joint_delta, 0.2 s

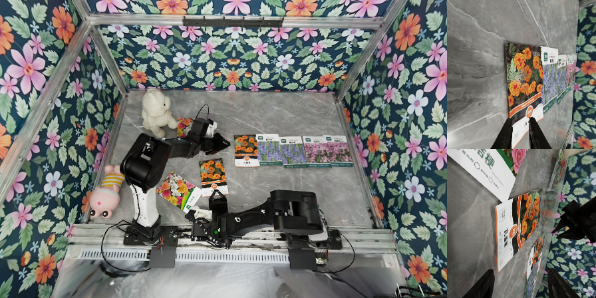R joints 92 116 63 -25 61 -15, 140 62 57, 87 12 -48, 47 9 88, 56. L joints -26 111 56 11 32 -48, 379 27 59, 32 -74 -59, -2 -63 78, 18. Camera -150 37 948, 50 0 -87, 2 -100 0

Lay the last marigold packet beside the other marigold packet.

R500500500500500500499 L509365400393414588489
